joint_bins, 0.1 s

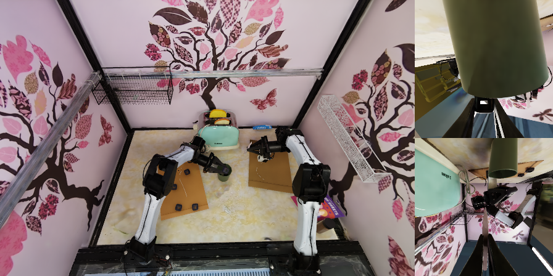R joints 1 136 123 -77 -78 90, 458 -129 208, -2 98 -22, -100 -2 0, 9. L joints -19 133 98 -42 80 -89, 378 0 128, -28 -94 -19, 91 -32 24, 30. Camera -85 39 907, 65 5 -76, 8 -100 0

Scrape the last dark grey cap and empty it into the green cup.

128 128 128 128 128 128 0 128 127 126 131 128 126 54
